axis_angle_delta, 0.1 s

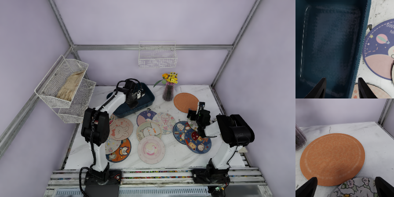R 418 -311 66, 92 -10 -39, -12 -99 -2, 92. L 444 149 129, 40 -15 -90, -77 -58 -25, 47. Camera -131 58 877, 64 -1 -77, -2 -100 0

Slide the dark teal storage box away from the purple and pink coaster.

left position: -0.3 -1.1 -0.7; rotation: 0.38 0.62 -0.69 6.5; gripper: 4.6
